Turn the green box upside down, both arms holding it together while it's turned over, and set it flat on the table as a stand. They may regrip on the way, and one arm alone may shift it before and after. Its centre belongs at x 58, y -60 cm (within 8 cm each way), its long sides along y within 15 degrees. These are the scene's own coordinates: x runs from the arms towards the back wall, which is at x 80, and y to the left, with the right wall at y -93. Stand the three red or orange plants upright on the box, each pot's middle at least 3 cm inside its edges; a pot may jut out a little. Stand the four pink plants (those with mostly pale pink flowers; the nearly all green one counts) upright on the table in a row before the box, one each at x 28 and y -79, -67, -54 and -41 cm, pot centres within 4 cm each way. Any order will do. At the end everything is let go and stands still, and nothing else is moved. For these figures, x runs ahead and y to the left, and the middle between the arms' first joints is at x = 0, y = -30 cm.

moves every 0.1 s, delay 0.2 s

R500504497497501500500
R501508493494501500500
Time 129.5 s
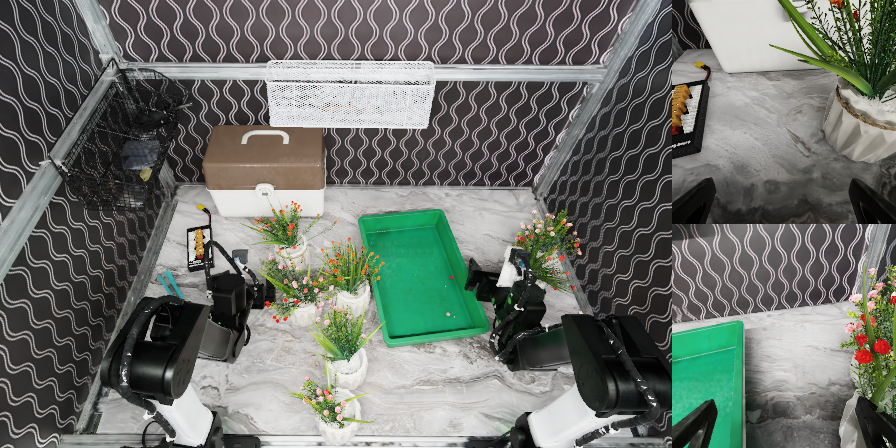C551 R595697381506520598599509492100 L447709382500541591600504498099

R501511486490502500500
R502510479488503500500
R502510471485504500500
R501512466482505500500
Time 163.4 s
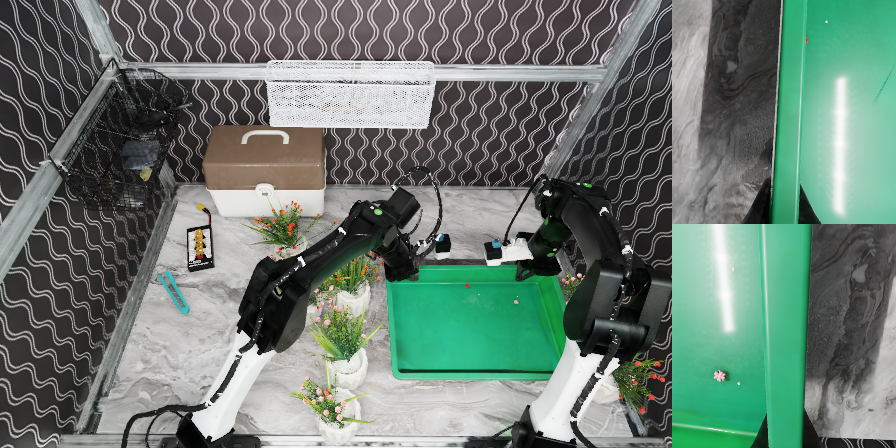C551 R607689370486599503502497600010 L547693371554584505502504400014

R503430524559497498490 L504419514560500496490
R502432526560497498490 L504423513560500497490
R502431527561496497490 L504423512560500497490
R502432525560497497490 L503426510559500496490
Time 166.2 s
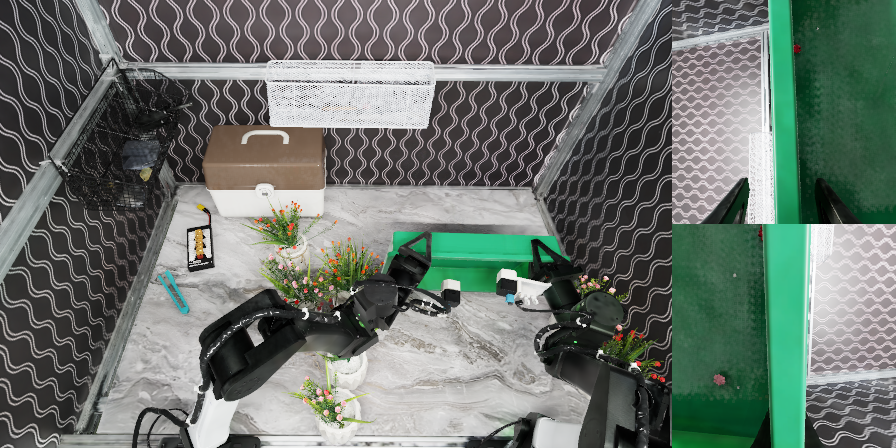C551 R606663372480487597499401487010 L548664374557488581495598518055

R512494499504508503490 L499492496500501496527
R512494500503507503490 L498491498501500495509
R510494500502506503490 L497491499501499495500
R508494500502505503490 L498491500501499495500
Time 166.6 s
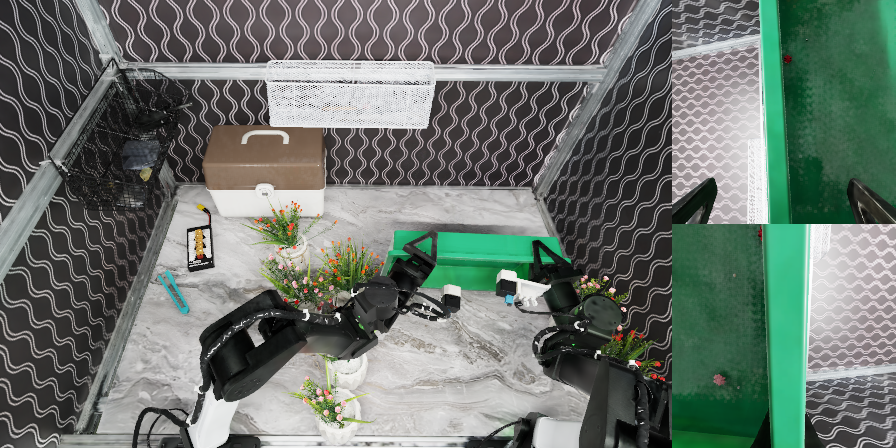C551 R607663372483485597499401485010 L549665372559489580494598518099

R505494500502503502490 L498493500500499497500
R502495499 L498495501
R500495499 L498501501496499500500
R498495499 L498506501492499501500
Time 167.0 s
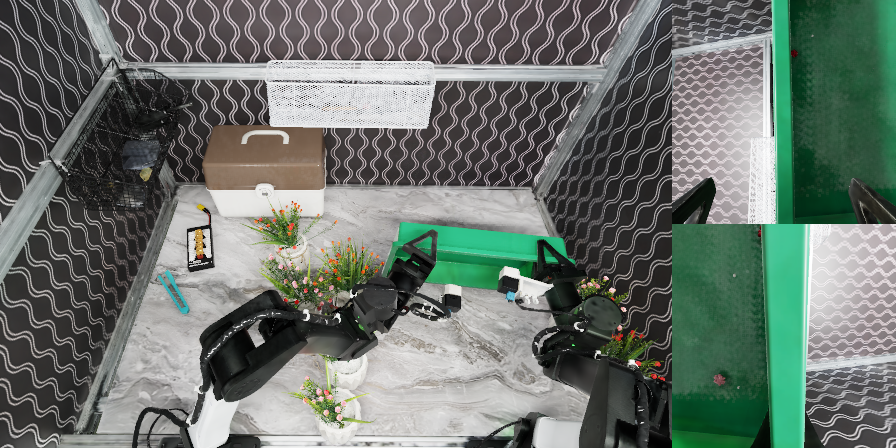C551 R609662372489484598500401484010 L549663372559487580497598518099

R498495499 L496511500485499502500
R498496499 L494513499479498503500
R498496499 L492511498473498503500
R498496499 L490511497469498504500
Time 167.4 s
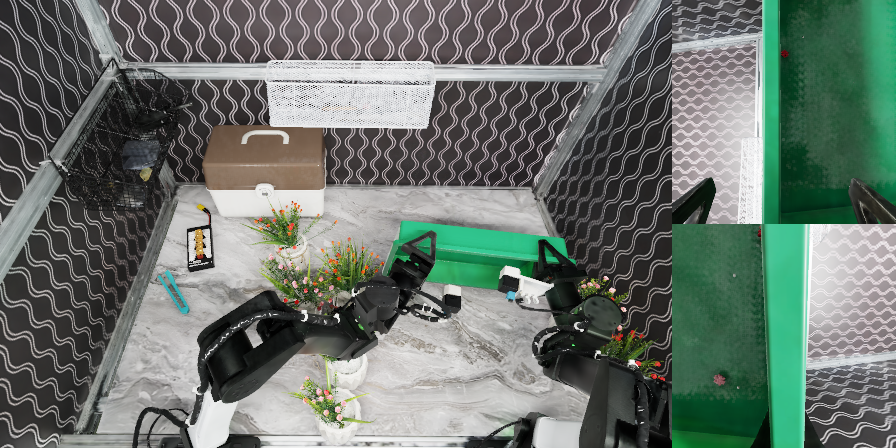C551 R609662372489484598500401484010 L548666372559495581497600508099

R498496499 L490510498466498504500
R498496499 L490509498464498504500
R498496499 L490511498462498504500
R498496499 L488515497460499505500
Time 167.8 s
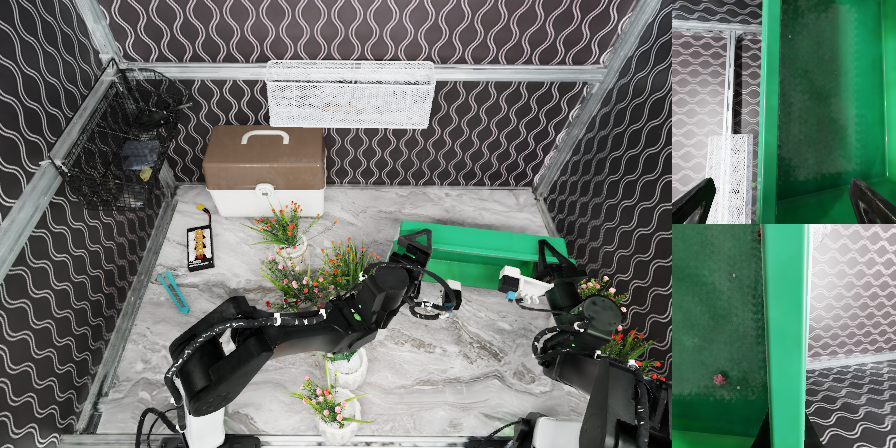C551 R609662372489484598500401484010 L547665370558518580498598480099

R498496499 L486518498458498505500
R498496499 L485518497457499505500
R498496499 L487519496458499504500
R498496500 L490526496459500505500
